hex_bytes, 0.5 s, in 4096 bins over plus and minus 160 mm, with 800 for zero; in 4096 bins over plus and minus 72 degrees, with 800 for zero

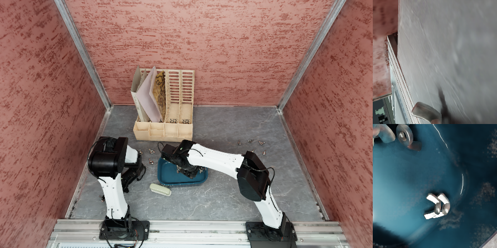R 47 803 385, 27 91 30, 48 -40 78, 32. L -370 880 273, -75 48 -46, 43 87 23, 7. Camera 896, 0 78 63, 100 0 0

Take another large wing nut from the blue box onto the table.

84E7EEA7F7BB7CF7F3C0B7B07AB6E981E7CC80CBF5
